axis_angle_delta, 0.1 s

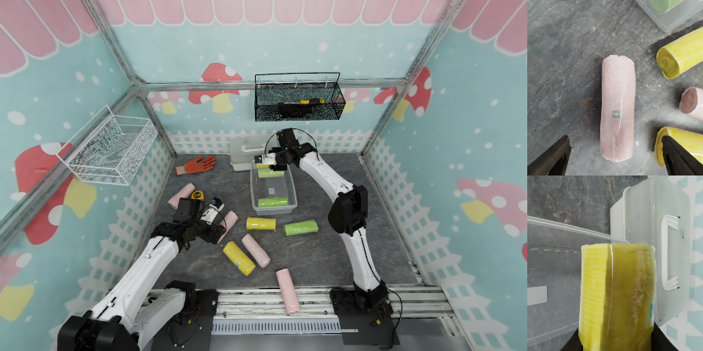R 533 8 164, 49 46 -74, 81 8 58, 40. L 246 233 100, 44 -29 -85, -53 -85 1, 82. Camera -53 41 797, 62 0 -78, 0 -100 0

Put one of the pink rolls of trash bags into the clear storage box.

right position: -0.3 0.0 0.0; rotation: -0.27 0.96 -0.07 0.8; gripper: 0.0
left position: 0.1 -0.1 -0.2; rotation: 0.95 0.07 -0.32 0.1; gripper: 8.3
